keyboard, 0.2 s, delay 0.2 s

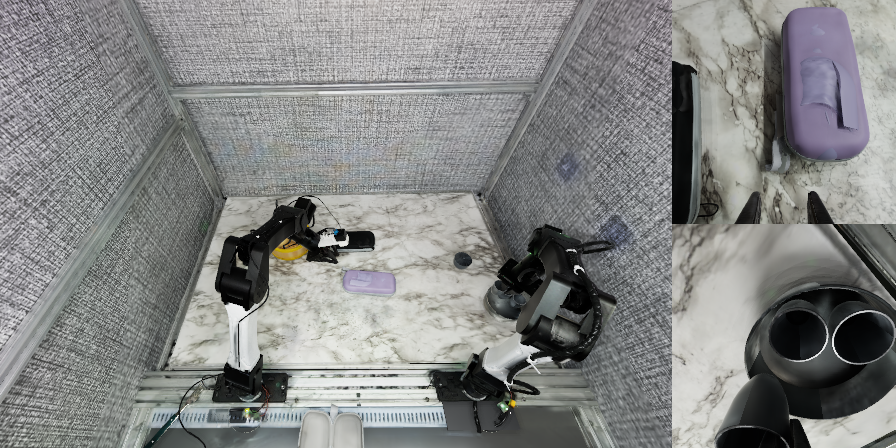R 497 787 386, -5 100 4, 64 7 -77, 6. L -21 787 508, 68 72 -11, -13 -3 -99, 26. Camera 885, -2 77 64, 100 2 0

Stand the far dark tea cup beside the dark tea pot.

R> a23 f1 w15 x6
